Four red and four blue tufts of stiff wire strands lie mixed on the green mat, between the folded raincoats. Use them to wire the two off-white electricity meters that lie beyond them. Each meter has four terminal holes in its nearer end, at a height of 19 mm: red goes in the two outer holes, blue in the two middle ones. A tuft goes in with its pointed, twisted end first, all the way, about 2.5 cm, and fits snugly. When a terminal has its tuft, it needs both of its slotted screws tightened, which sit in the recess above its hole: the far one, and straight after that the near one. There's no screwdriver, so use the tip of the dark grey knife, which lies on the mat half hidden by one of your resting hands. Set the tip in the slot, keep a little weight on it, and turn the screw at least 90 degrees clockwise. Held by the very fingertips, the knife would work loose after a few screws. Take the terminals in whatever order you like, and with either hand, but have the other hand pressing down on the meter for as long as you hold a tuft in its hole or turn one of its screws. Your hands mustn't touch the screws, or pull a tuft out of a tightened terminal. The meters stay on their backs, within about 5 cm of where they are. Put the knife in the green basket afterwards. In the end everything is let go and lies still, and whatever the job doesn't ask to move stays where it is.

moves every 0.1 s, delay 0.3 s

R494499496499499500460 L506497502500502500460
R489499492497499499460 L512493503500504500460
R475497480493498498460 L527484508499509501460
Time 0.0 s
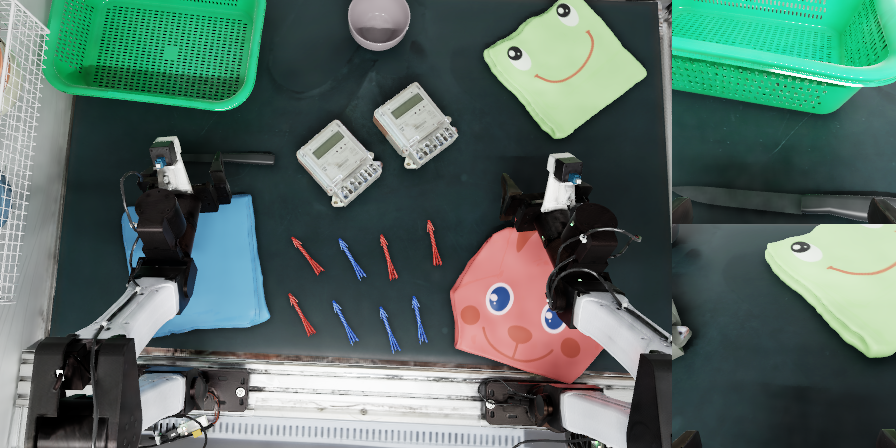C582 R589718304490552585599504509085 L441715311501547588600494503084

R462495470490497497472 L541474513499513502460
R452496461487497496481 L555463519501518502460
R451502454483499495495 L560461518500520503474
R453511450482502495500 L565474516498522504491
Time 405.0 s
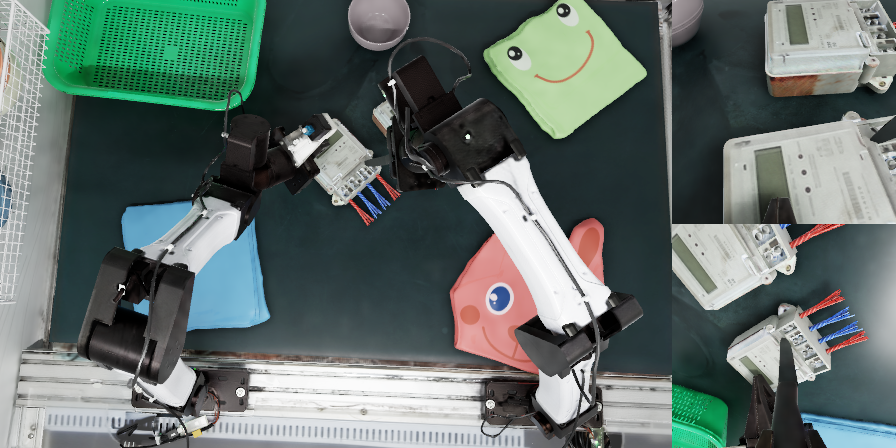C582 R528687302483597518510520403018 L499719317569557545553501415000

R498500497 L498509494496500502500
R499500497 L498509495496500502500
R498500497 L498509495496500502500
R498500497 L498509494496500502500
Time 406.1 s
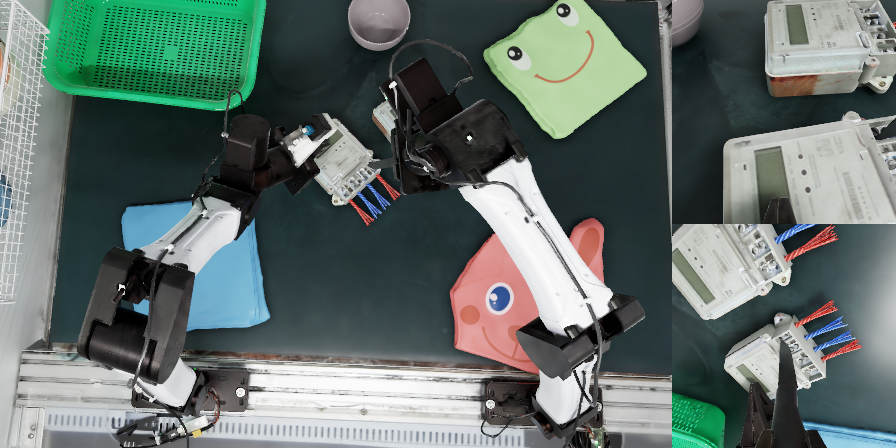C582 R529687302486597518510519402018 L499719317569557545553501415000

R496501501 L498509495496500502500
R497501501 L497509495496500502500
R497500501 L497509495496500502500
R497500501 L498509495496500502500
R495500501 L498509495496500502500
R494500501 L498509495496500502500
R492499501501499502490 L498509494496500502500
R491499501 L498509495496500502500
R489498501502498502490 L498509494496500502500
R488498501502498502490 L498509495496500502500
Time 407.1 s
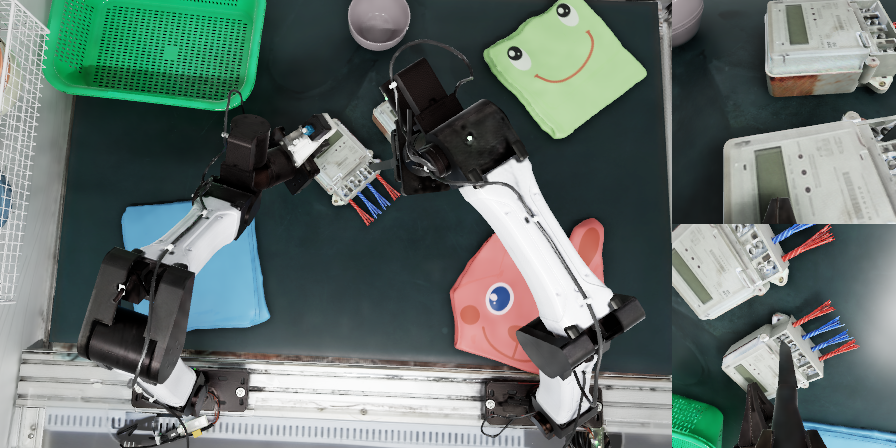C582 R529687301486598517510518402018 L499719317569557545553501415000

R486498502502498502490 L498509494496500502500
R485498502503498502490 L498509495496500502500
R484498504504498502490 L498509494496500502500
R484498505504498503490 L498509494496500502500
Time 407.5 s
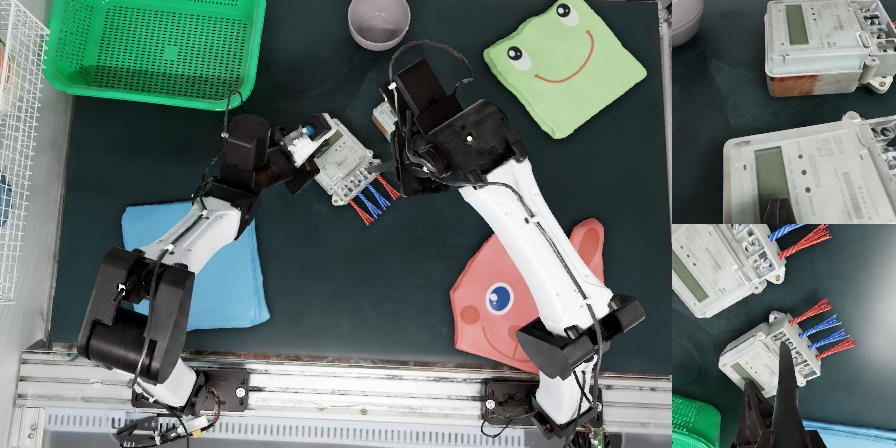C582 R529687300485598515511517402018 L499719317569557545553501415000

R483497505504498503490 L498509494496500502500
R482497505504497503490 L498509495496500502500
R482497505504497504490 L498509495496500502500
R482497505504498504490 L498509495496500502500
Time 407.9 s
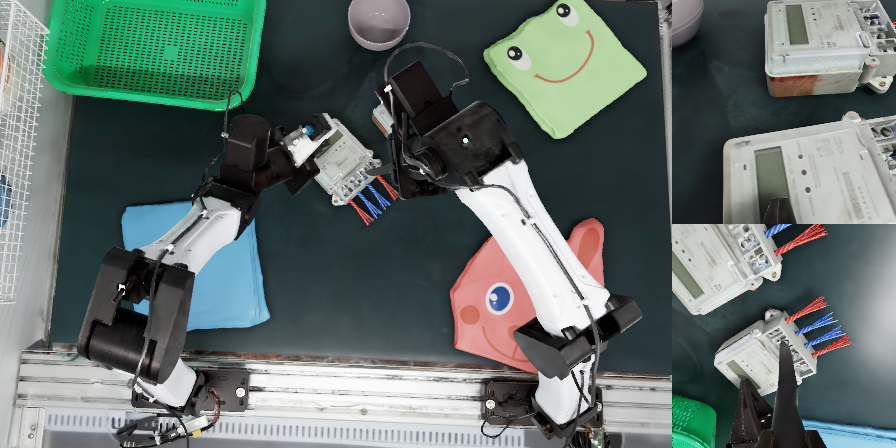C582 R528687299486598515512517402018 L499719317569557545553501415000

R483498505504498504490 L498509495496500502500
R483498505504498504490 L498509495496500502500
R483497505504498504490 L498509495496500502500
R483498505504498504490 L498509494496500502500
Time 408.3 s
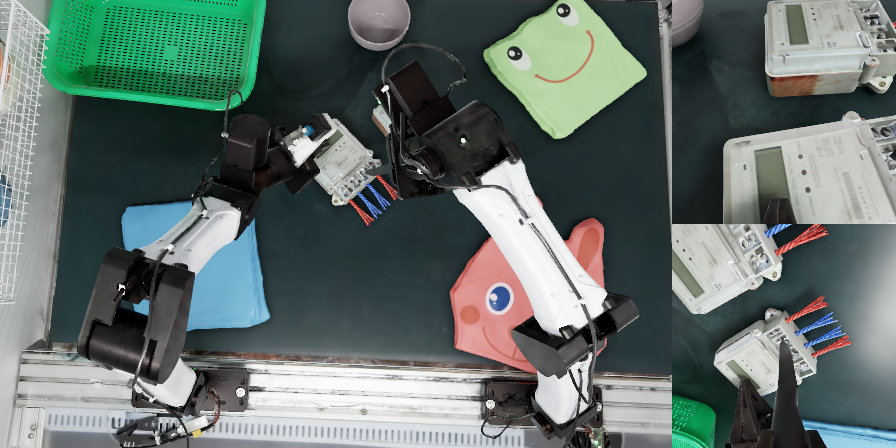C582 R528687299486598515512517402018 L499719317569557545553501415000

R484498505504498505490 L498509494496500502500
R486498506503499505490 L498509495496500502500
R489498505502499504490 L498509495496500502500
R489498504502499504490 L498509495496500502500
R491499504502499504490 L498509494496500502500
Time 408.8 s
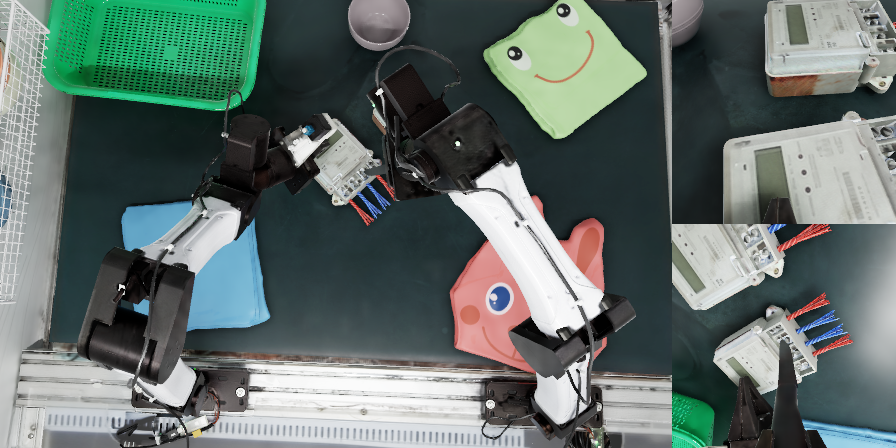C582 R527687299487598516514518403018 L499719317569557545553501415000

R493499505502500504490 L498509494496500502500
R494499505502500504490 L498509495496500502500
R494499504502500503490 L498509495496500502500
R495500504502500503490 L498509495496500502500
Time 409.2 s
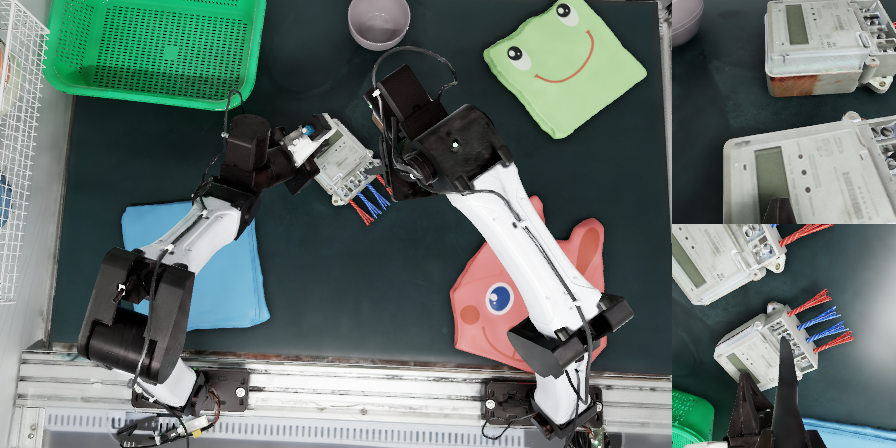C582 R525686299486598517514519403018 L499719317569557545553501415000

R495500504502500503490 L498509494496500502500
R496500504501500503490 L498509494496500502500
R496500505 L498509495496500502500
R496500504 L498509495496499502500
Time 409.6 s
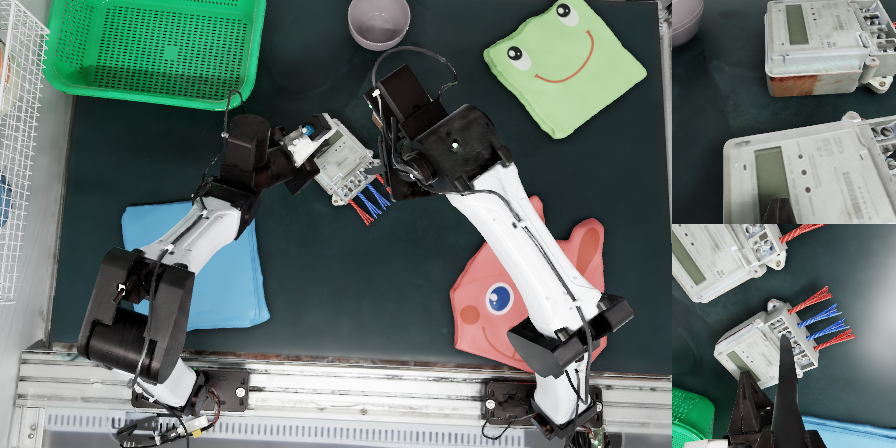C582 R525686299485597517514519403018 L499719317569557545553501415000

R496500504 L498509495496500502500
R497500505 L498509495496500502500
R497500505 L497509495496499502500
R497500504 L498509495496500502500
R497500504 L498509495496500502500
R498500504 L498509495496500502500
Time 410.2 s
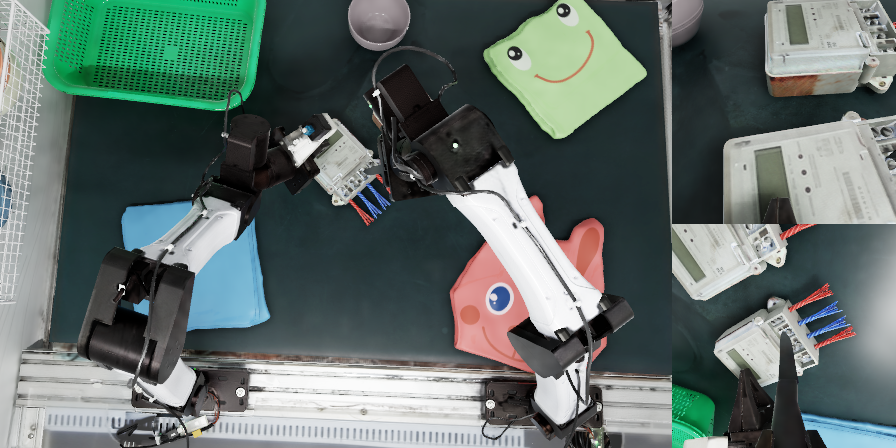C582 R525686299484597516514519403018 L499719317569557545553501415000

R498500504 L498509495496500502500
R499500505 L498509495496499502500
R499500505 L498509495496500502500
R499500504 L498509495496500502500
R499500504 L497509495496499502500
R499500504 L498509495496499502500
R505484497504501502490 L498509495496500502500
R511468490507501504490 L497509495496500502500
R511469490506501504490 L497509495496499502500
R510469492506501503490 L498509495496500502500
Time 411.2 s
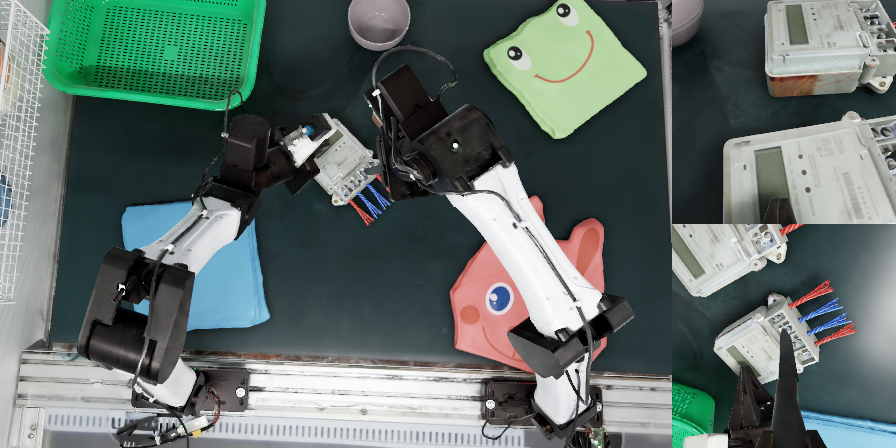C582 R524686299483597516514519403018 L499719317569557545553501415000

R509473494505501502490 L498509494496500502500
R514479496504502498490 L497509495496500502500
R521482499506497495490 L498509495496500502500
R524482500508491492490 L498509494496500502500
